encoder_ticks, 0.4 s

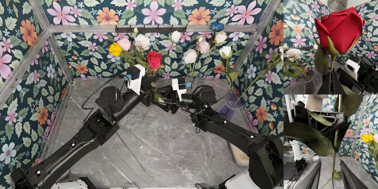R joints 28 88 59 50 -58 15, 293 11 369, 4 98 18, 100 -5 6, 46. L joints -41 70 68 11 4 -4, 301 21 461, 69 -71 17, -72 -69 4, 4. Camera -119 61 886, 63 0 -77, 0 -100 0
2370,3047,2719,2617,1386,2215,46,1577,2841,2826,2176,2091,2008,4

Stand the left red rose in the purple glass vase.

2378,3053,2722,2572,1416,2206,46,1577,2841,2828,2176,2091,2008,0
